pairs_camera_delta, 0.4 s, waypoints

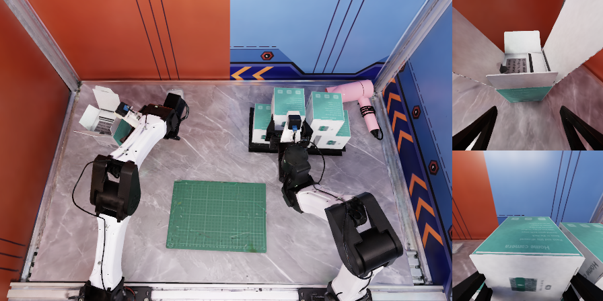R 181 -93 901, 6 -89 46, 100 4 -5, 81. L -312 -70 996, -81 -3 58, 33 -85 42, 93. Camera 950, -1 -44 -90

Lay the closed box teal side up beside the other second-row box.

R: position x=+1 y=+7 z=+15 rotation rx=+0.6 ry=-0.3 rz=-0.3 grip=-4 | L: position x=+0 y=+0 z=+0 rotation rx=+0.1 ry=+0.0 rz=+0.0 grip=+1
